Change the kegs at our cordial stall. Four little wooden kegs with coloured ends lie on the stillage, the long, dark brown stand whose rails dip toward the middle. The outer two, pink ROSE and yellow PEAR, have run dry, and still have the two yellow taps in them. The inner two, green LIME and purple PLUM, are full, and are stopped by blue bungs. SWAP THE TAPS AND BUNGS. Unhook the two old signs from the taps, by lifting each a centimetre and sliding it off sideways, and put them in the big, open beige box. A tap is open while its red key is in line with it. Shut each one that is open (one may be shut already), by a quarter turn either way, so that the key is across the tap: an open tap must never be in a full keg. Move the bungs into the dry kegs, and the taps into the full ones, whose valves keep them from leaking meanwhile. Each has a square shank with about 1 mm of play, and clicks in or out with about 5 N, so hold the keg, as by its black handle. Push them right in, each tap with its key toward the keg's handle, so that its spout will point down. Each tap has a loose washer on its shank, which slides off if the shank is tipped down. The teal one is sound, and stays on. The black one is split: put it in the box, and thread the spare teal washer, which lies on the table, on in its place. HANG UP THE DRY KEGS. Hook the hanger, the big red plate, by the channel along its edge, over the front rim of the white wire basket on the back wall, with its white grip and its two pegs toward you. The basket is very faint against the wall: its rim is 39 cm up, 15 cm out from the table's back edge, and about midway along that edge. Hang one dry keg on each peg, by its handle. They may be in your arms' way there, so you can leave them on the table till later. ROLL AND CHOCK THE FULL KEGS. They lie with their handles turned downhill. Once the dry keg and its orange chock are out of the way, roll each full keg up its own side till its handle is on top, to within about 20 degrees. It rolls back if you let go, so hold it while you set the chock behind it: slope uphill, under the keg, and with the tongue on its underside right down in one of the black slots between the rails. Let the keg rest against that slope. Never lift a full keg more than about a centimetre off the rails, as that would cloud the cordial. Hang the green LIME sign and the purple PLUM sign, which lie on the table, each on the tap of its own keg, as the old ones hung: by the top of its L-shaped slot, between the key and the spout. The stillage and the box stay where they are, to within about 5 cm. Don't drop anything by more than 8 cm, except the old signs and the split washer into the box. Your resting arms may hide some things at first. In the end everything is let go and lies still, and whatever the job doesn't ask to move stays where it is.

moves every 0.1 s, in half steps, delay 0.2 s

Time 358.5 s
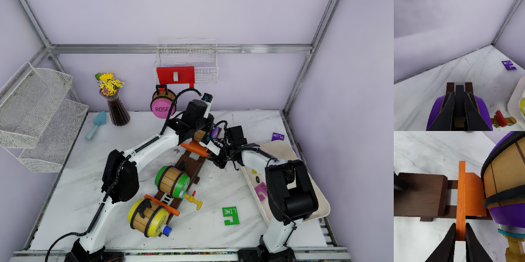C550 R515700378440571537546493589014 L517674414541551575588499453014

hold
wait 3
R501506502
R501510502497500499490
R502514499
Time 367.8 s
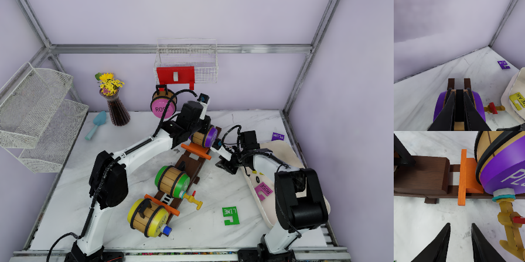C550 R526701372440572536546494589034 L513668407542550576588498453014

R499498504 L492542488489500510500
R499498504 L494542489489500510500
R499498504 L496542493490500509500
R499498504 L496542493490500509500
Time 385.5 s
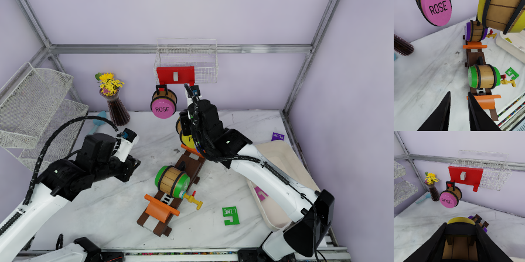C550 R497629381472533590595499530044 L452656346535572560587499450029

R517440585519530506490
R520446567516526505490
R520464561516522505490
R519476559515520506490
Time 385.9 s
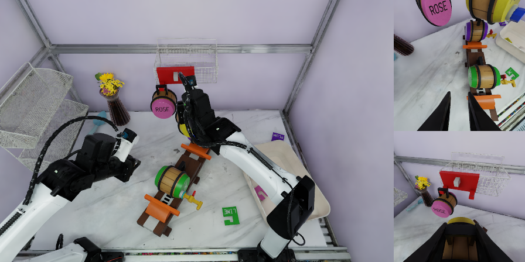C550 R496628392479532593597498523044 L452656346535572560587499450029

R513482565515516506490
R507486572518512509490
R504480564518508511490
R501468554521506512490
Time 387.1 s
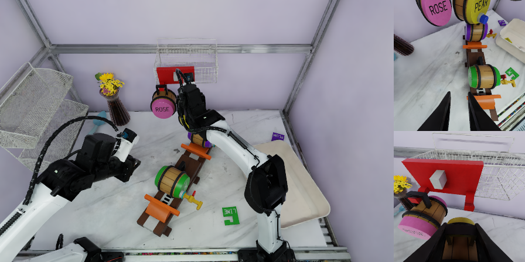C550 R495642412488533594599497514044 L452656346535572560587499450029

R503452522519502506490
R504448520520502508490
R503446516520502508490
R504442513520502508490
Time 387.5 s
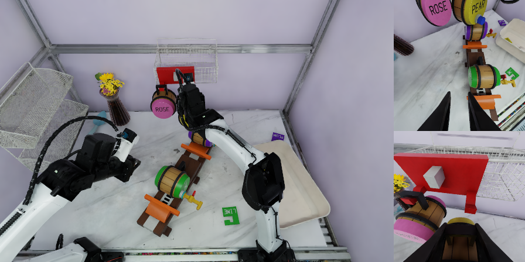C550 R495644414488534593599496514044 L452656346535572560587499450029

R503438510520502508490
R505438509520502508490
R505438509520502508490
R505442509519502506490
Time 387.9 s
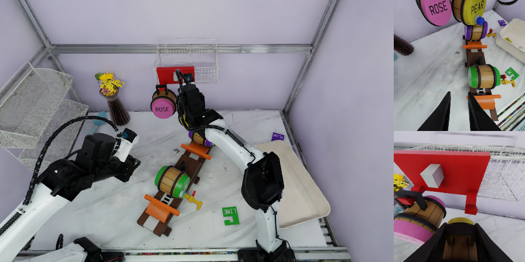C550 R495644415488534593599497514044 L452656346535572560587499450029

R504452505515502506490
R503466501510502505490
R502482499505502503490
R503492497
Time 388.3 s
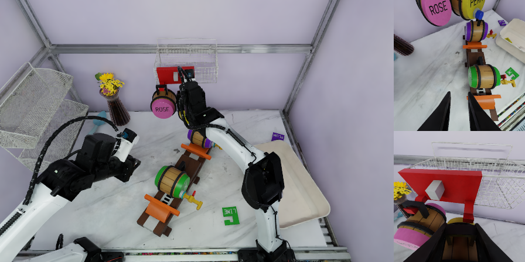C550 R495639417488527595599498513044 L452656346535572560587499450029

R503496497
R503498495
R501498496
R501498496
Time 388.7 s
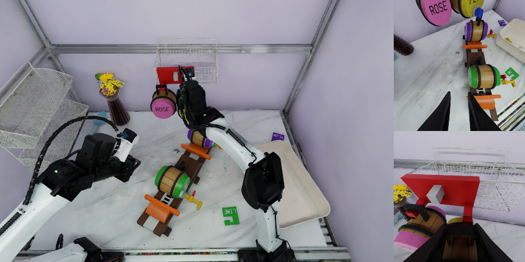C550 R495637417488525596599499513044 L452656346535572560587499450029

R501498496
R499498496
R501498496
R501498496
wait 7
R500506500
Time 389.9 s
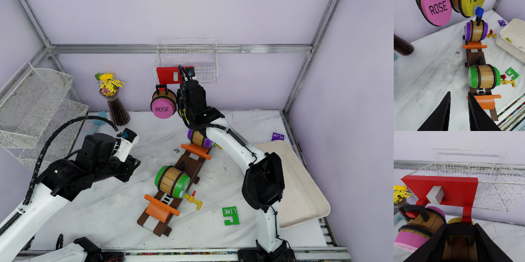C550 R496637417488525596599499512044 L452656346535572560587499450029

R501508502
R501508502
R498506501
R498506501
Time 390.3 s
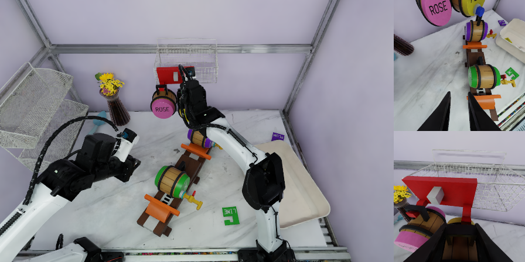C550 R496636416488525596599499512044 L452656346535572560587499450029

R502506506
R506504513499502498490
R504504513
R508502518502502499490
R510500524
R511498526502504499490
R503498522
R498502520
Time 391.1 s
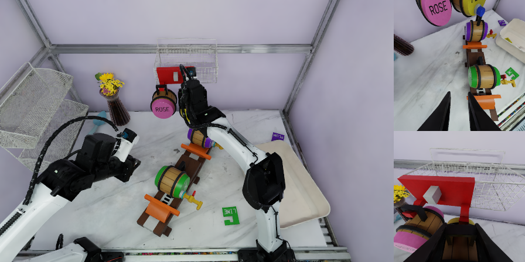C550 R498636417490526596599498511044 L452656346535572560587499450029

R495514518
R494516519
R493516517
R494516519
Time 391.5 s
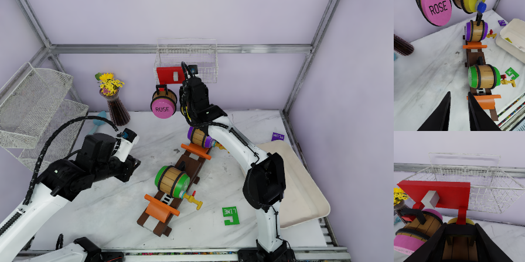C550 R498635417490525596599499511044 L452656346535572560587499450029

R494516515
R499510511
R502502506
R501496502
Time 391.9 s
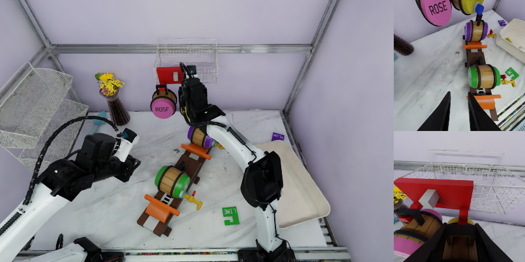C550 R497637419490526596599498511044 L452656346535572560587499450029

R500492500
R498494501
R498496501
hold
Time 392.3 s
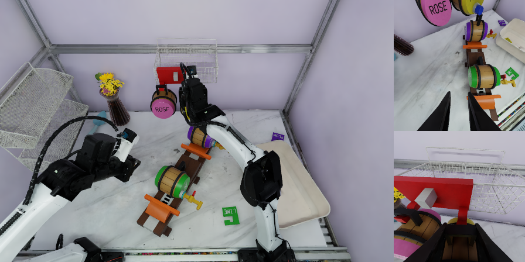C550 R498637420491526596599498510044 L452656346535572560587499450029

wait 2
R497500505
R499502511
R499502517
R500506519
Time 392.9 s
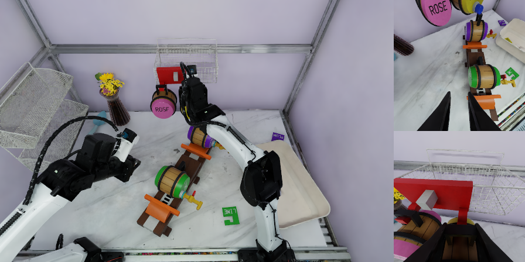C550 R497636420491525596599498510044 L452656346535572560587499450029

R502506520
R502508518
R499510517
R499514515
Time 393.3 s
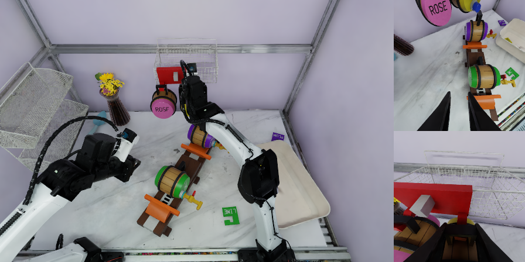C550 R498636423492523597600499509044 L452656346535572560587499450029

R497520511
R496526508
R497524503
R496526501
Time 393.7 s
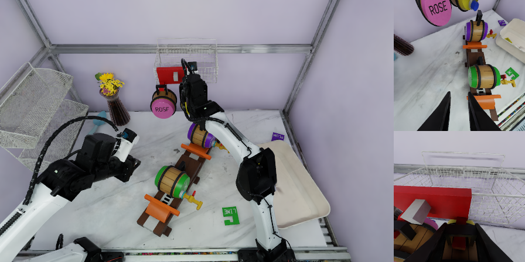C550 R498636426492523597600499509044 L452656346535572560587499450029

R496530501
R498532501
R498532501
R497524499
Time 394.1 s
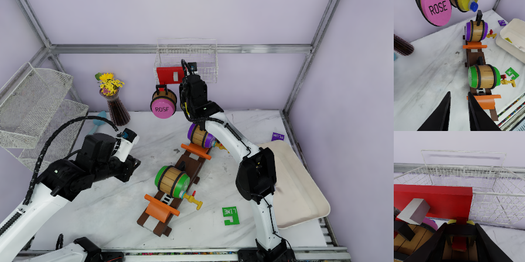C550 R498637426492523597600499509044 L452656346535572560587499450029

R499518498
R499518498
R499520498
R499516498
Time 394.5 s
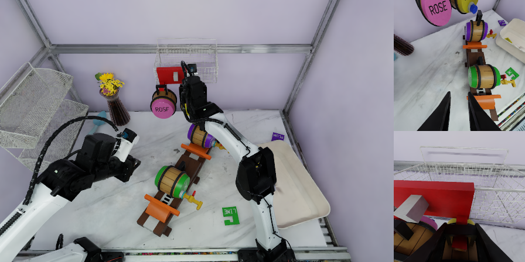C550 R498639426491523597600499509044 L452656346535572560587499450029

R501514497
R503516497
R503516495
R503516497
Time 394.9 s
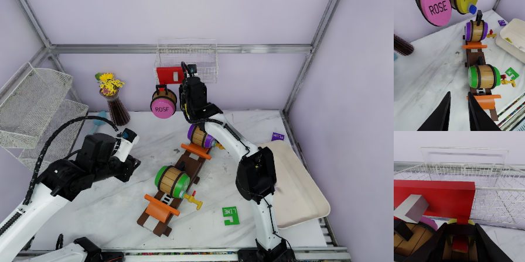C550 R497639427491522597600499509044 L452656346535572560587499450029

R503514497495500497490
R503514497
R503514497
R502514499
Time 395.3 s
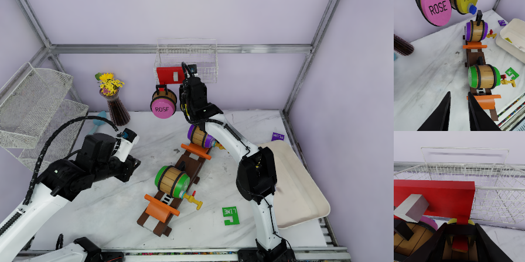C550 R497639426490522597600499510044 L452656346535572560587499450029

R502512499
R502512499
R502512499
R500512500
R500510500
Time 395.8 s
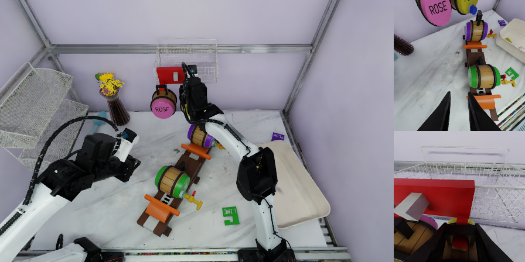C550 R498639426490523597599499510044 L452656346535572560587499450029

R500510500
R500510500
R498510501
R500510500
R500510500
R498508501
R500510500497500499520
R500508500497500499520
R498508501497500499519
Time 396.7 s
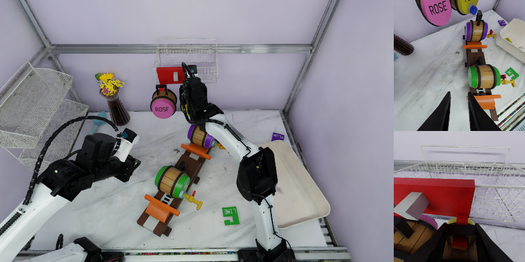C550 R498640426490523597599499510044 L452656346535572560587499450029

R497490503
R493478504508500506500
R493478504508500506500
R495478504508500506500
